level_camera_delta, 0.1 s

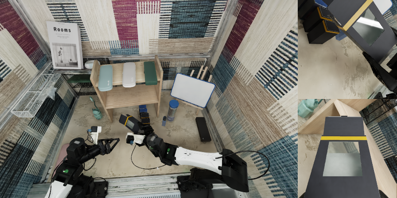R -67 663 333, -61 22 77, 35 -79 50, 61. L -195 675 268, 72 32 61, 59 -75 -30, 92. Camera 900, 0 77 64, 100 0 0

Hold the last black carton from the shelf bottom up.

R514498463540474469498 L518477514471485454501
